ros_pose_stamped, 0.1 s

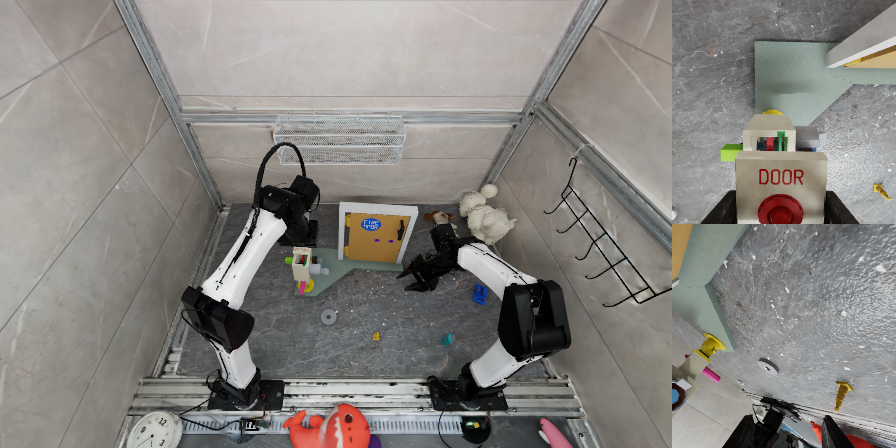R 295 -158 120, 1 63 -77, -66 -58 -48, 42. L 340 154 272, 30 -6 -95, -9 -100 3, 49. Camera -120 63 901, 64 0 -77, 0 -100 0
right_pose: {position: {x: 0.2948, y: -0.1582, z: 0.1203}, orientation: {x: -0.881, y: 0.331, z: 0.116, w: 0.316}}
right_gripper: {position: 0.0418}
left_pose: {position: {x: 0.3400, y: 0.1545, z: 0.2723}, orientation: {x: 0.987, y: -0.040, z: 0.152, w: 0.023}}
left_gripper: {position: 0.0493}

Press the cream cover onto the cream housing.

right_pose: {position: {x: 0.2992, y: -0.1814, z: 0.1090}, orientation: {x: -0.908, y: 0.301, z: 0.049, w: 0.289}}
right_gripper: {position: 0.0421}
left_pose: {position: {x: 0.3392, y: 0.1647, z: 0.2589}, orientation: {x: 0.988, y: -0.048, z: 0.146, w: 0.002}}
left_gripper: {position: 0.0064}
